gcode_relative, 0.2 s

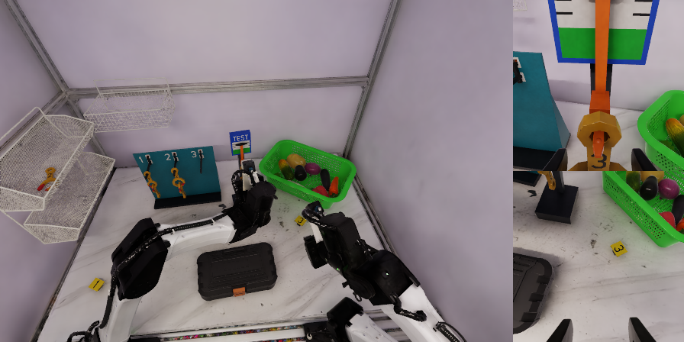R 188 -240 225, 72 13 -68, 28 -95 12, 42. L 423 -67 236, 98 18 -10, 18 -98 0, 45. Camera -126 -65 822, 69 -5 -72, -8 -100 -1

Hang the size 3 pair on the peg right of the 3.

T1 G91 G1 X0.0 Y0.0 Z0.0 A0.0 B0.0 C0.0 S42.3
T2 G91 G1 X-0.3 Y0.0 Z-0.3 A0.0 B0.0 C0.0 S45.8
